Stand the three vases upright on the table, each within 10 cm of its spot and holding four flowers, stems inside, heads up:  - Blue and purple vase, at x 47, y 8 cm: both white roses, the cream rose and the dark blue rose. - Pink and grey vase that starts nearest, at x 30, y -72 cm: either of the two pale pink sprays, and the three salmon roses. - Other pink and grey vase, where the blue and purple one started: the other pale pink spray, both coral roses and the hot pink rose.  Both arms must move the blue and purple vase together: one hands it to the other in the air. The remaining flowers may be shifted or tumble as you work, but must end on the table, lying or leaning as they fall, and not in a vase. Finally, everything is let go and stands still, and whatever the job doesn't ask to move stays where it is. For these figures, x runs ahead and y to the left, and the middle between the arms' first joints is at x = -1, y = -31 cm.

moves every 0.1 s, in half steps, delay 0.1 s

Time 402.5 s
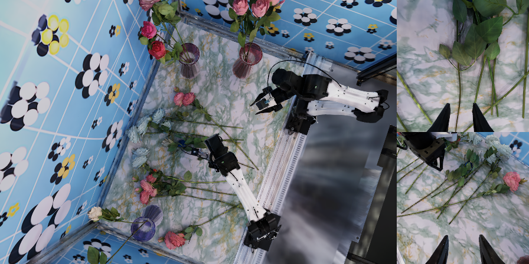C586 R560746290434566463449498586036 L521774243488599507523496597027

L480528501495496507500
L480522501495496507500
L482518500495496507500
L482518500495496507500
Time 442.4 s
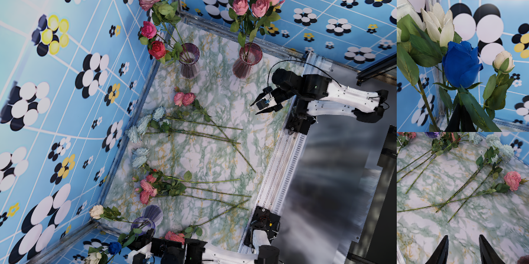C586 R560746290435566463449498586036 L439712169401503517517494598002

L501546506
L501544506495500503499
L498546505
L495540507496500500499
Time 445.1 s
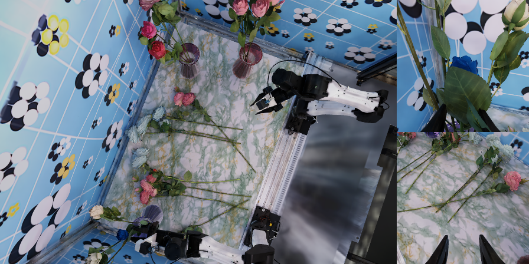C586 R560746290435566463449498586036 L440731169401504516516497599035

hold
hold
hold
hold
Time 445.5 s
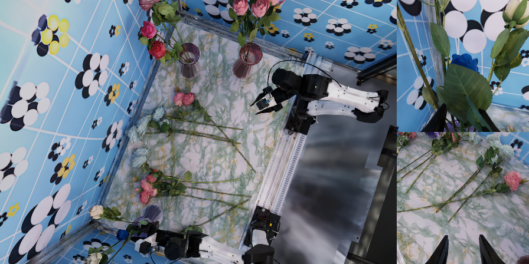C586 R560746290435566463449498586036 L440732169402505516516497599035

L517492498
L533490495
L560484491
L583466488
L594452488499502507500
L597452489499502507500
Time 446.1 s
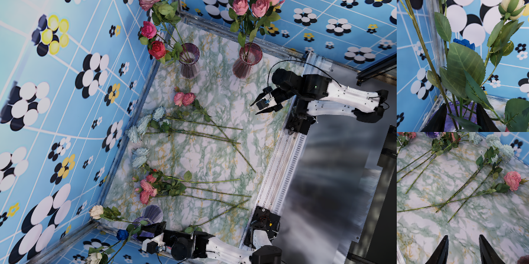C586 R560746290435566463449498586036 L448733169402508516516496599035

L570470493
L571488499498504496507
L575500504497506488507
L580506505496508487505
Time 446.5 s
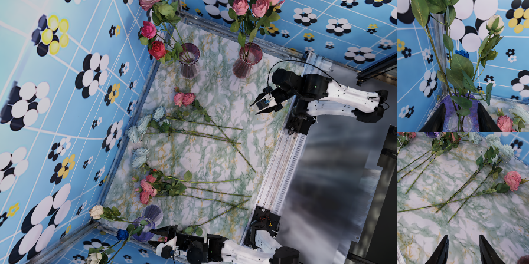C586 R560746290435566463449498586036 L459727168401505516516497599038

L588500508494510487508
L591506514495512485507
L591518518493514481500
L590520521494514478508
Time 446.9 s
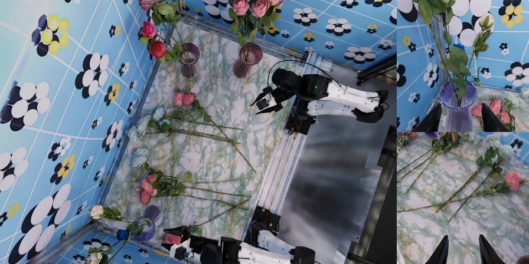C586 R560746290435566463449498586036 L472726167402510518518498598049

L582524518494514478508
L572530516495512480505
L562532512496512482500
L545530511497510484500
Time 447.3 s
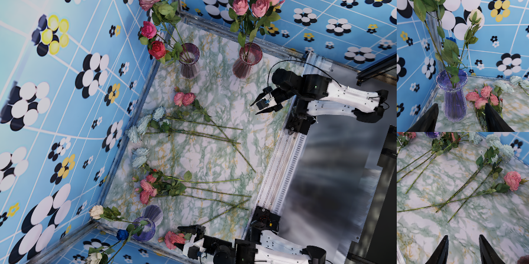C586 R560746290435566463449498586036 L485725169404517522523500597056

L538524510497508486500
L534518510497508490500
L532510511498508492500
L531506509497506495500
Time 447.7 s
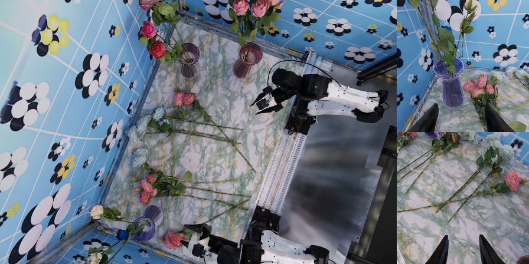C586 R560746290435566463449498586036 L490728170406524524525500597056

L529506508500506496500
L526502507500506496500
L525502506499506498500
L521502506
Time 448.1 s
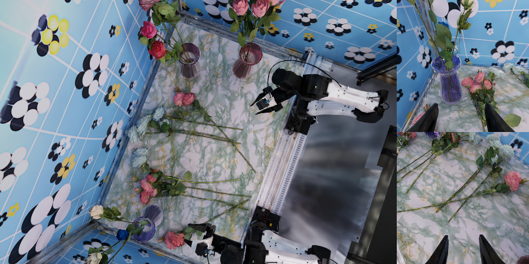C586 R560746290435566463449498586036 L494729171407526525526500597056

L516498506
L511500508
L508500507
L508500507
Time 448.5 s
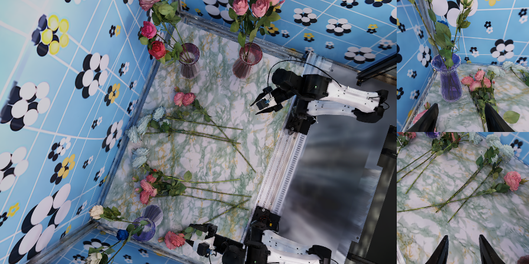C586 R560746290435566463449498586036 L495729171407527526527500596056

L507500505
L507498505
L504500505
hold
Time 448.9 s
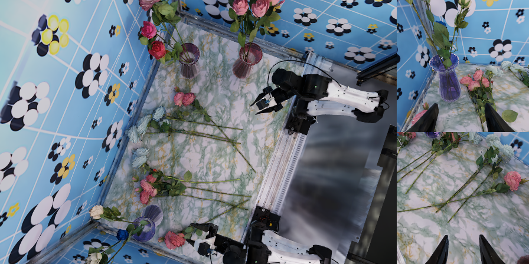C586 R560746290435566463449498586036 L496729171407527527528500596056

hold
hold
hold
hold
